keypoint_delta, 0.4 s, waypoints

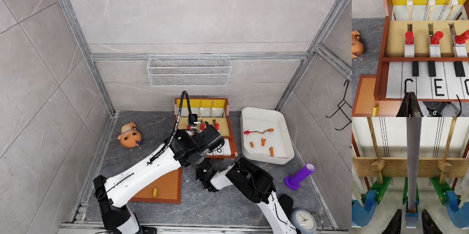R 113 798 532, 4 4 100, 100 -1 -4, 29. L 45 569 383, 1 72 70, 100 2 -4, 3. Camera 877, -2 73 68, 100 2 0

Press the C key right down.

R512488436489529496498529499 L499527500506501500497501501
